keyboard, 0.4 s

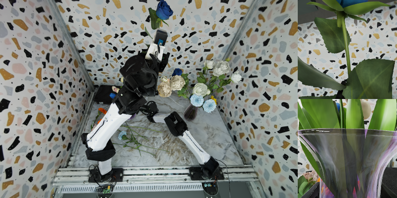R -149 732 561, -94 -33 3, 4 -1 100, 75. L 22 218 446, 13 -29 95, 97 24 -6, 3. Camera 881, 1 76 64, 100 -1 0

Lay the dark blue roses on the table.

R> x6 L> a15 f20 w26 k3 e1 l14 x3
